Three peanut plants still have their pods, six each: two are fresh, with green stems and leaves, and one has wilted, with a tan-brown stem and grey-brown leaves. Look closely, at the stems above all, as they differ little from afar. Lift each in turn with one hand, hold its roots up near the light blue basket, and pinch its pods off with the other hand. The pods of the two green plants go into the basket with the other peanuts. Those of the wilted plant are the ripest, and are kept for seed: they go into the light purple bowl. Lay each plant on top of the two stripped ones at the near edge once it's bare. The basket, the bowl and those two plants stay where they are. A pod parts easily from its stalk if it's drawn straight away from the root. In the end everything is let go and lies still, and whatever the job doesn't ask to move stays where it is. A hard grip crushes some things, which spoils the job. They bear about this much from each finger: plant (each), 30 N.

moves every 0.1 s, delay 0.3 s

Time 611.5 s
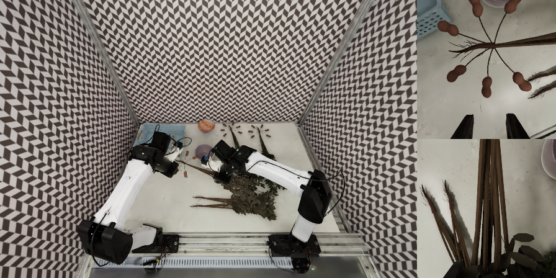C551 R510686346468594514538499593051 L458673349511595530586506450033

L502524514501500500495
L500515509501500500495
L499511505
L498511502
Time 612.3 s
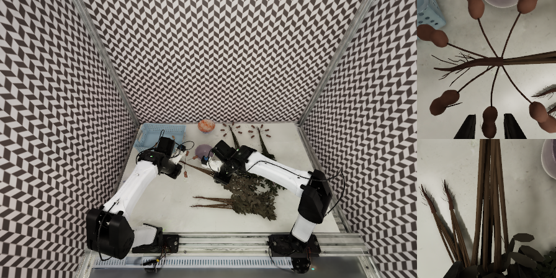C551 R510686346468594514538499593051 L460684354512594532586506450028

L499503500499500501492
L499501501500500500492
L500500500500500500492
L500499500500500500492
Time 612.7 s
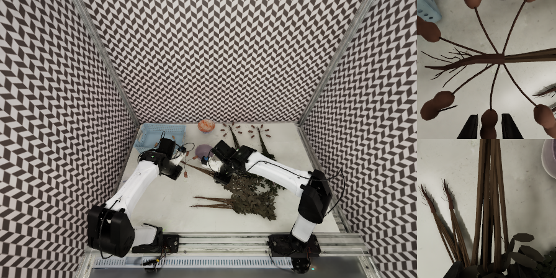C551 R510686346468594514538499593051 L460687354511595529586505450023

L499500500500500500493
hold
hold
hold
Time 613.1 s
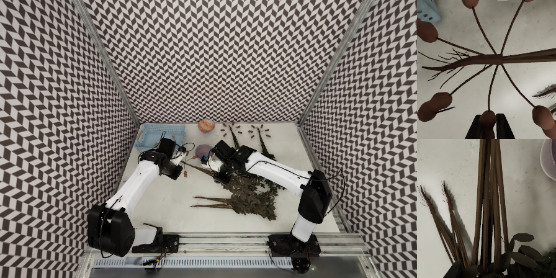C551 R510686346468593515538499593051 L460687354511595529586505449013

L496499495500500500506
L493499490
L490499485
L487497481
R502501500 L485497479
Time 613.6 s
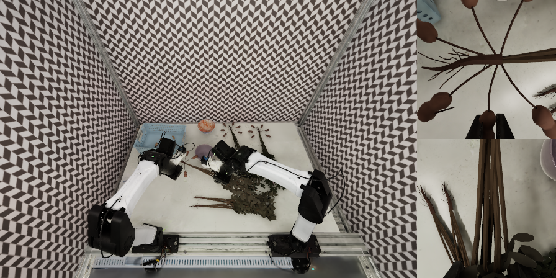C551 R510686346467593515538499593051 L460688354512595529586505449013

R503501501 L484497477
R505501502 L494482489497501503500
R505501503 L505467502496503504500
R500500503 L519461519497505503500
